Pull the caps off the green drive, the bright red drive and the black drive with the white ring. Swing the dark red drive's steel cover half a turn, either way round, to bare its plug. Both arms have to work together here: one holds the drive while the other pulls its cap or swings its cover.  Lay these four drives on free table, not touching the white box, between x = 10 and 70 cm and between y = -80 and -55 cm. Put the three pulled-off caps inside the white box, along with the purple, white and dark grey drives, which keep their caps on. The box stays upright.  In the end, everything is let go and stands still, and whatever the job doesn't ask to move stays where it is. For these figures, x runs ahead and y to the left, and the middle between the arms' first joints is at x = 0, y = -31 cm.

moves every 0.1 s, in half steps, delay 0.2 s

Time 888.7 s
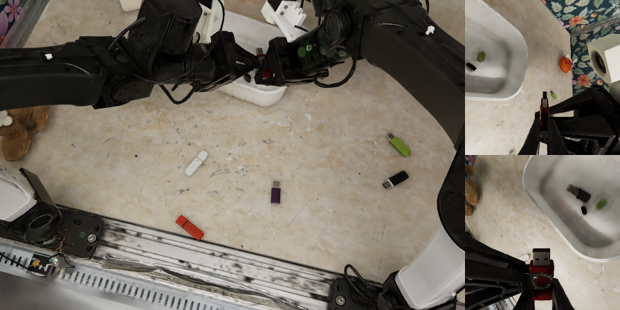C567 R511641352443580518580548537017 L512638352579550536558420482009

R500486508503504503500
R500486508
R500486508505502503500
R498486507505500503500
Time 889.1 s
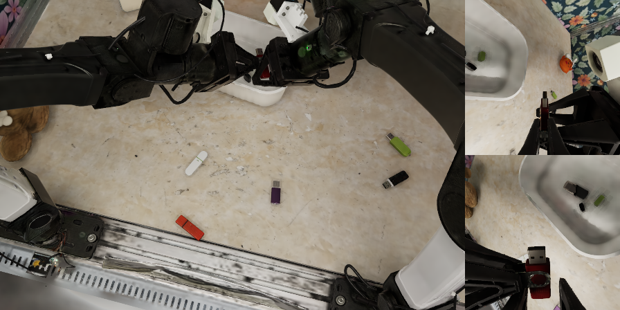C567 R511642351444581517581549533031 L512638352579550536558421482009

R505476503
R513470501
R522458496502496501500
R527450493500494500500
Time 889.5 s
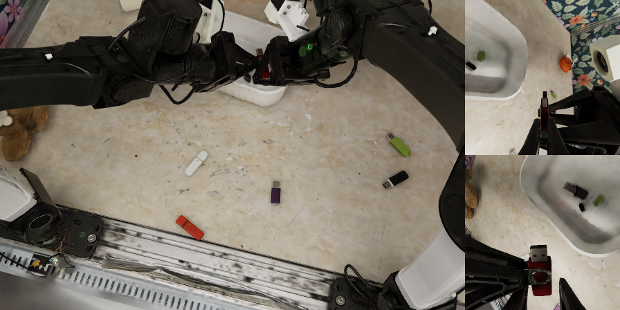C567 R512640351444581518581549533031 L512638351579550535558420482009

R517454504497490497500
R507466511492486494500 L497498505
R500486515485484491500 L496498507
R496516517477482490500 L496498507
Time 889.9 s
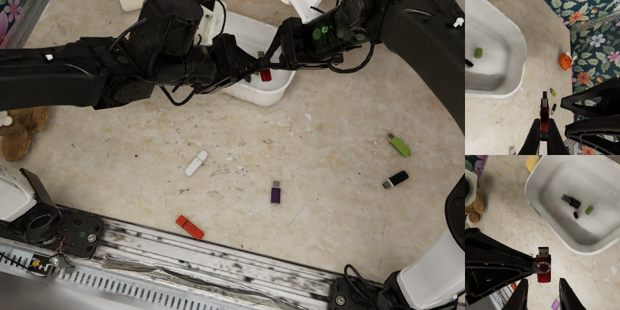C567 R515630354443579523581548535031 L512638350580550533558420482009

R495542514470484487505 L496498507
R492546510470484487505 L496498507
R490550501474486488500 L497498505
R487554491479488491500 L499498502
